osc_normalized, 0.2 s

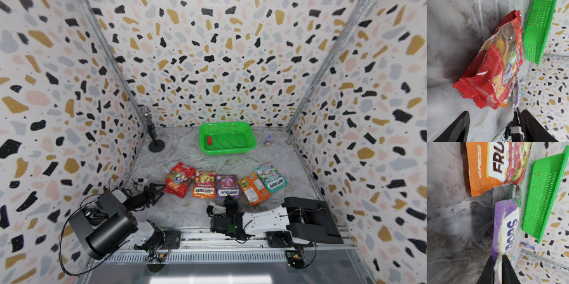R 177 -32 50, 87 2 -49, 49 3 87, 7. L 211 318 70, 58 -66 -47, 33 -34 88, 59. Camera -57 64 791, 64 -2 -77, -1 -100 2

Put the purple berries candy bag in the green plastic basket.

[0.041, -0.006, 0.229, -0.009, 0.004, 0.010, 1.00, 0.000, 0.000, 0.000, 0.000, 0.000, 0.000, -0.26]
